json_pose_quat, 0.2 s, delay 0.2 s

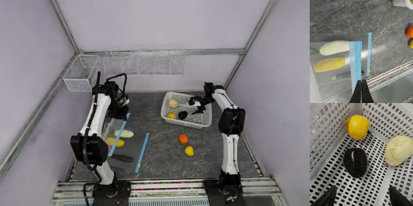R 484 -204 101, 6 62 -78, 94 23 26, 83. L 313 238 236, 2 -29 -96, -25 -93 27, 3. Camera -116 78 886, 64 -2 -77, -2 -100 0
{"right": {"position": [0.484, -0.204, 0.101], "rotation": [0.165, -0.551, -0.767, -0.286], "gripper": 0.083}, "left": {"position": [0.313, 0.238, 0.236], "rotation": [0.143, 0.981, -0.125, 0.031], "gripper": 0.003}}

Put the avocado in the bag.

{"right": {"position": [0.472, -0.204, 0.095], "rotation": [0.206, -0.549, -0.756, -0.291], "gripper": 0.084}, "left": {"gripper": 0.000}}
